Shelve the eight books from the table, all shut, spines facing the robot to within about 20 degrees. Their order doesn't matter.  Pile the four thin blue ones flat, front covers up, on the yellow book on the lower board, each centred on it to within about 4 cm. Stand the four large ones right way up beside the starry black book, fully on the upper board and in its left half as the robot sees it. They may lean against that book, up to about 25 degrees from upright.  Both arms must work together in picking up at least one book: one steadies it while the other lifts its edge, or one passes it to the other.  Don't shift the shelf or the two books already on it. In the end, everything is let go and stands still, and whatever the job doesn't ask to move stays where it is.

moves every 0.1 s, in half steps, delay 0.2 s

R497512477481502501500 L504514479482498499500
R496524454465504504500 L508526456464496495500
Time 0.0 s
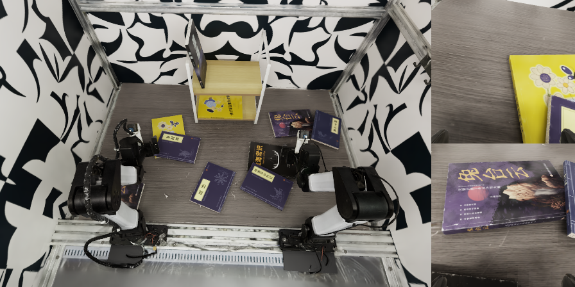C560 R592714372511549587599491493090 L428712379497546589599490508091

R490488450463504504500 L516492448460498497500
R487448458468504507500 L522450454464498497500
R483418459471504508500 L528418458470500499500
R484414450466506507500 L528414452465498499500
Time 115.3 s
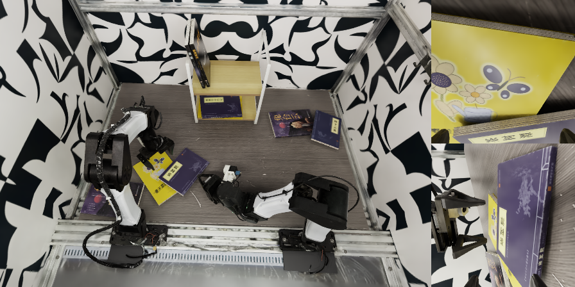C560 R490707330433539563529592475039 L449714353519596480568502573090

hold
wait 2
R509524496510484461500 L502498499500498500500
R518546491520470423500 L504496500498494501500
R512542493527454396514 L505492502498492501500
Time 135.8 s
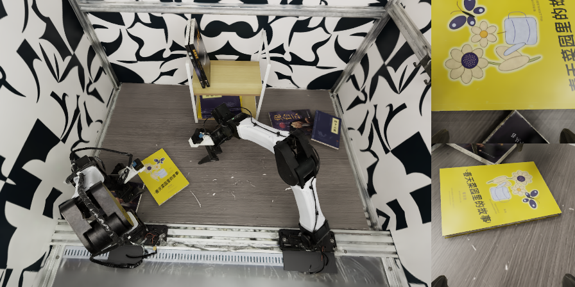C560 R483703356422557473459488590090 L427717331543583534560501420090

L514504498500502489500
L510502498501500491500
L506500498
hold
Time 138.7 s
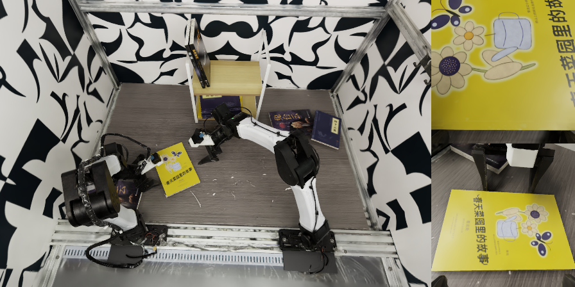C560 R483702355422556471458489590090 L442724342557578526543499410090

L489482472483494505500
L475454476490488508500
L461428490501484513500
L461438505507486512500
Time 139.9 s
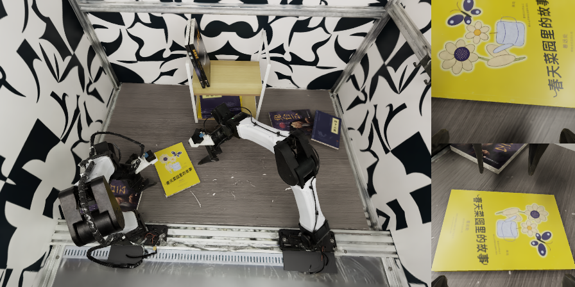C560 R483702355422556471458489590090 L439715339554580528550497413090

hold
hold
hold
R503512492491500495500 L496498484487490516494
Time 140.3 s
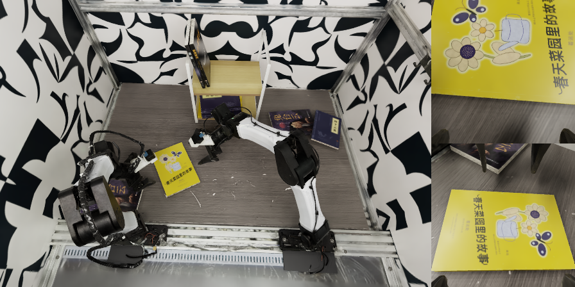C560 R483702355422556471458489590090 L438715340552581528550498413090

R508526482484498487500 L491496467475478529493
R502542488481496486500 L508484467476480538489
R496550495481496486500 L525476472484486539493
R498556494487496490500 L520496481490488528500
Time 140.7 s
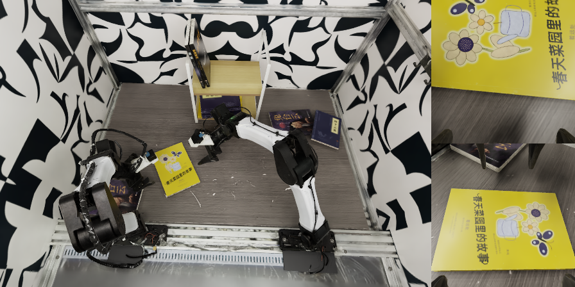C560 R482705356424557469458493590090 L438713337542587526552500415081

R503558486491496493500 L506514489494486517500
R510558481491498493500 L491540489492484507500
R511562480491498495500 L494560481490488502500
R510550481491498495500 L498550484492492501500
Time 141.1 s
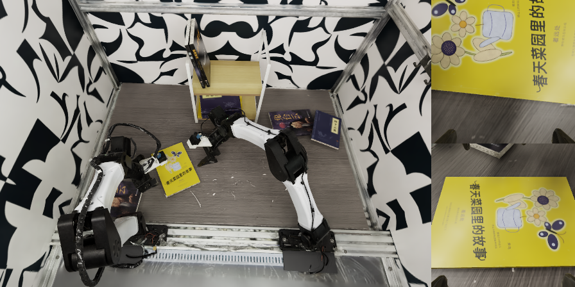C560 R482712357426558466457498590090 L442712335532592522552503415078

R508536484494498496500 L498530494496494502500
R505516485 L498512505
R505508487 L498510505
R507508486 L499510503
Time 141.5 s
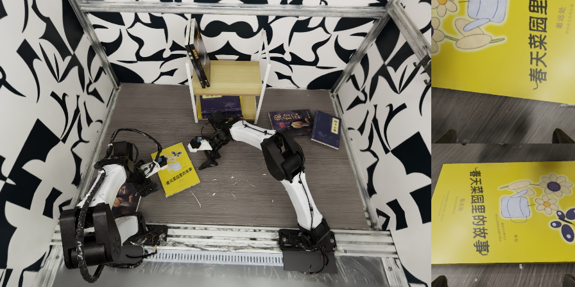C560 R482718356427559465457501590090 L442717332531593519554499416078

R507508486 L500510500
R505506487 L501510497
R503500492 L501508497
R502498495 L502504499
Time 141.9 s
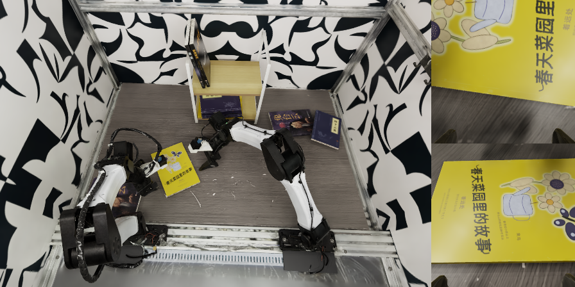C560 R483719355427559464457502590090 L441718333530593520556500417078

R500494496
R499494498
R499494498
R499492498
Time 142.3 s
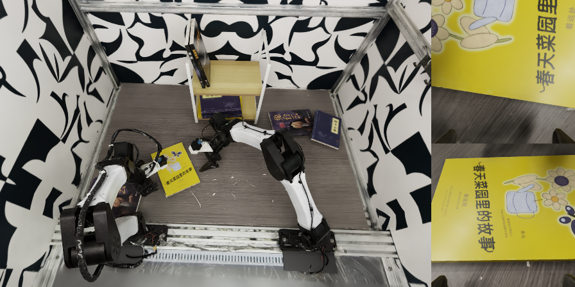C560 R483720354428559464457502590090 L441719333530593520556500417078

R497492499
R499492498
R499492498
R499492498
R497494499
R498494501
R498492501
R498494501
R498494501
R498494501
R498494501
R498494501
R498496501
hold
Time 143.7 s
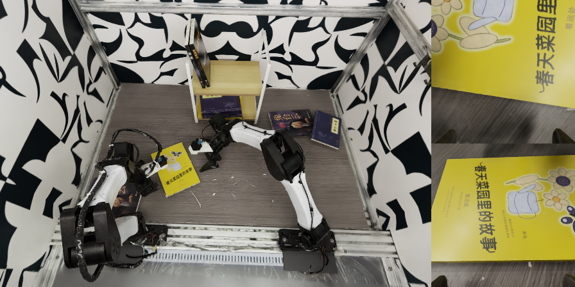C560 R483720354428559464457503590090 L441719333530593520556500417078

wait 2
R501514502 L503516503
R502530504 L507530506502502499500
R502536504 L506532509
R503542501 L502524514506500500500
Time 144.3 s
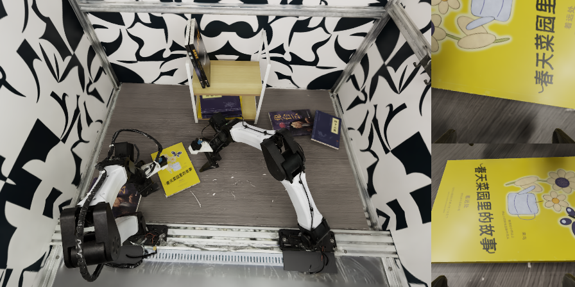C560 R483719354428559464457502590090 L442721332530594519555499417078

R504548500 L499514520509498501500
R506554500497502497500 L499512518509498501500
R500556494493502494500 L499514513
R494558485493502492500 L499518507502498499500
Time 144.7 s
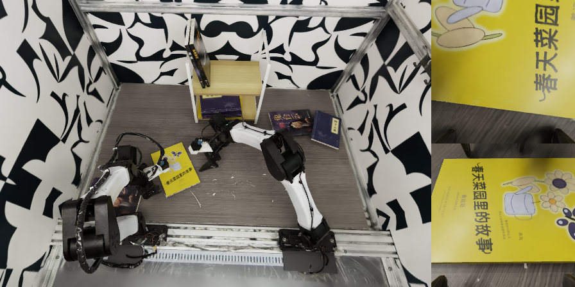C560 R483720355427558465457499590090 L442724332530593519555499416078

R488558481492502490500 L500518506
R486564476491502489500 L500518506502498499500
R490568476490502487500 L498516505
R494572479491502484500 L498516505503498501500
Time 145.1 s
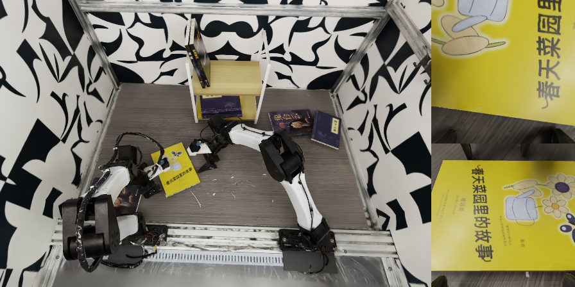C560 R480720353427558465456499590090 L443724333532592520555499417078

R501570487491504484500 L498516505
R508574488491504482500 L502514506504498498500
R511578485492504480500 L506512510
R515582483491504478500 L512508513505500496500
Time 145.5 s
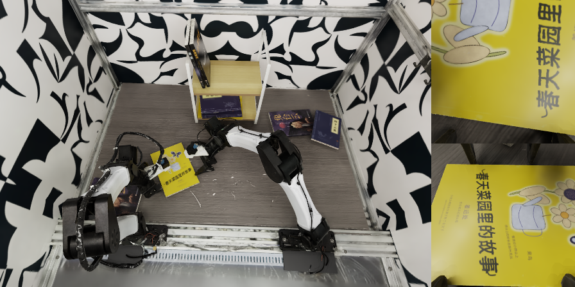C560 R478721351427558464455500589090 L444724333533592521556499417078

R515582483491504478500 L512508513505500496500
R516586481490502476500 L515506516507502495500
R518590475489502474500 L520504518508502493500
R518592475489502474500 L521504520510502492500
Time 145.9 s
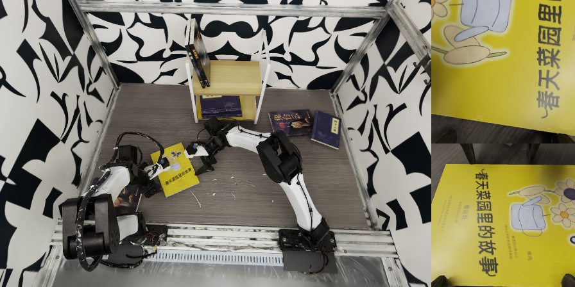C560 R478721351427558464455500589090 L444724334533592521556499417078

R518590475489502474500 L521504520510502492500
R518590475489502474500 L521504520510502492500
R518590475489502474500 L521504520509502490500
R516590476489502474500 L521504520509502490500
R516590476489502474500 L521504520509502490500
R516590476489502474500 L521504520509502490500
R516590476489502474500 L521504520509502490500
R516590476489502474500 L521504520509502490500
R516590476489502474500 L527480513504502488500
R516590476489502474500 L535458505500502485500
R516590476489502474500 L540436508498502479500
R517590478489502474500 L544416512497502471500
R517590478489502474500 L541424516486502460500
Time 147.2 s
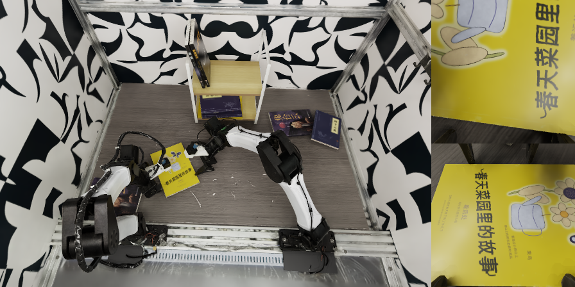C560 R478721351427558464455500589090 L445723333532593519555499416078

R517590478490502476500 L541440516475502450500
R515590479490502476500 L542456509468514442500
R514590477490502476500 L540462503468526437500
R516590476490502476500 L536458520474534437510
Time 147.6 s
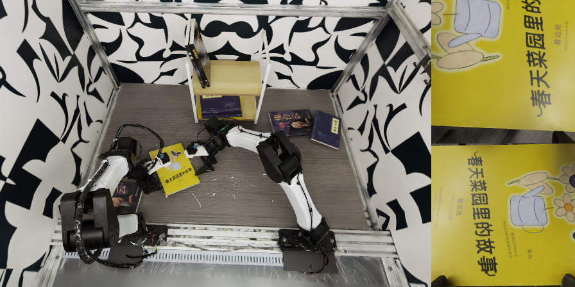C560 R479721351427558463455501590090 L446718332540592506553483417078

R517592478489502474500 L532456537475536439510
R520592479489502474500 L533454545478510442507
R520592481489502474500 L528462536476482452500
R520590481492502475500 L524464522466450464500
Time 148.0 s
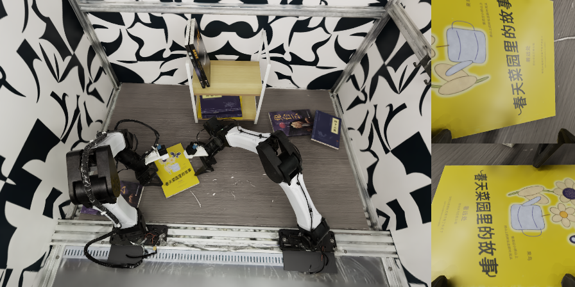C560 R478721351427558463455500589090 L448716337559579483535456417087

R520588481492504475500 L524468531460432471500
R521588483492504475500 L522470543458412476496
R522586485492504475500 L518474549459398480500
R523584488492504475500 L518472529459392478492
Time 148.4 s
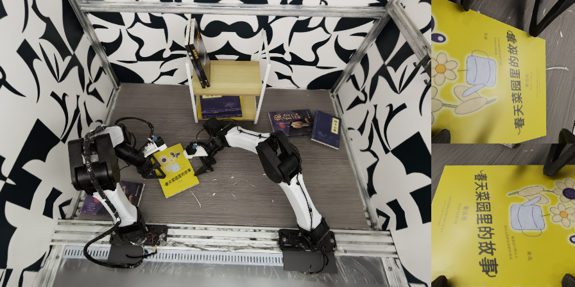C560 R478721350427558463455500589090 L451714342572568486543441432088

R524582490493504477500 L517466515460392477495
R522578491493504477500 L503464533454398471489
R523578493493504477500 L489466558449402465491
R524574495494504479500 L484464561458412461478
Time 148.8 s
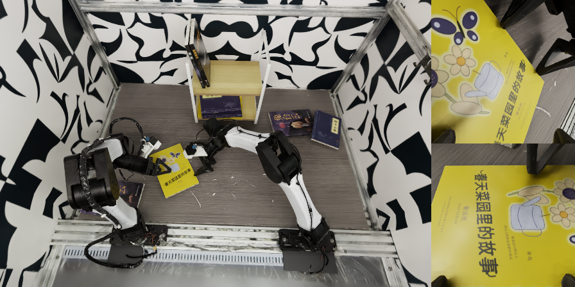C560 R477721350427558463455500589090 L454712341576564513565427478076

R523574497494506479500 L488462535466420460483
R523572497494506479500 L496464517482444462473
R523570499494506481500 L498464522497466467481
R523566499494506481500 L497478525505482474472
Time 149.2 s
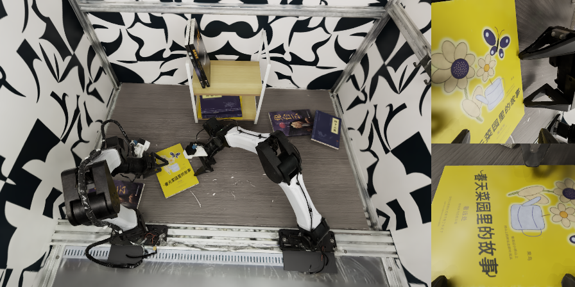C560 R477721350427558463455500589090 L452710345575558531555419520047

R523564499493504483500 L500492515506490478481
R525548503494504485500 L499500507504494483472
R525532509496504491500 L496502506503496486481
R527520513495502493500 L500492504504498488495
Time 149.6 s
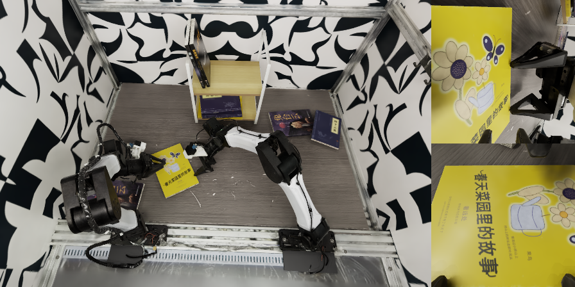C560 R477721350427558463455500589090 L452710347577553536547415524012

R528508510495502493500 L504486498503500486500
R536494514495502493500 L505464496506502483500
R542482518496502495500 L505446491509502479500
R539466527 L492432501514500477500
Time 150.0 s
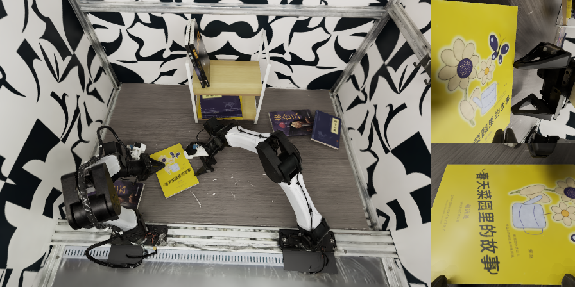C560 R479721350428558462454502589090 L452711346578551536545414525000

R532450537506504504500 L480420515520496479500
R518450534509502505500 L480432519521496483500
R511456526509502507500 L491448515516498487500
R504466520507500506500 L500464506513502490500
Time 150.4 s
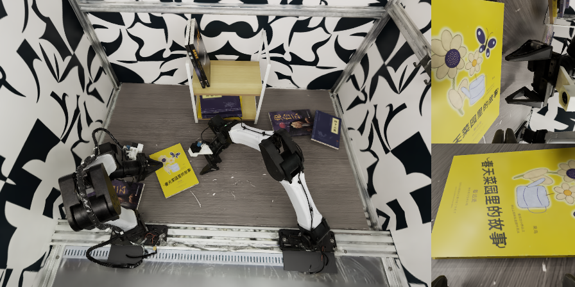C560 R484720352430559461456506589090 L450705346581545538538411524000

R503474518507502506500 L501468508511500491500
R503476518506502504500 L497468510512500493500
R503476518507502506500 L498470512512500493500
R503476518506502504500 L496474510511500495500
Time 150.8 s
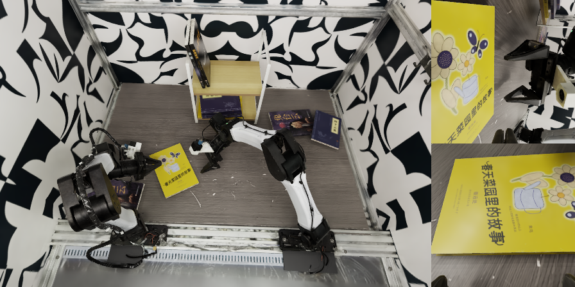C560 R484719352429559461456506589090 L450704346582543538536410523000

R502480514504502505500 L497482508507500497500
R499488509 L499490503
hold
R498502496
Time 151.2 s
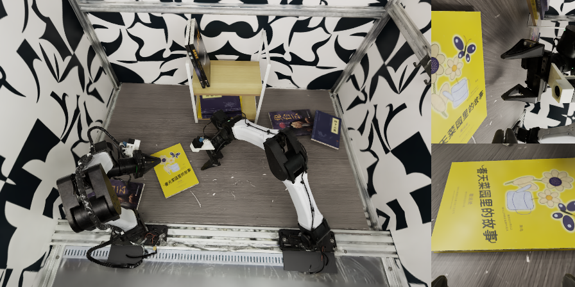C560 R485716355428559464457502590090 L450700347583539540534408519000

R498502496
R498502496
R498502496
R498502496
R498502496
R498502496
R498502496
R499504498
hold
R499504498
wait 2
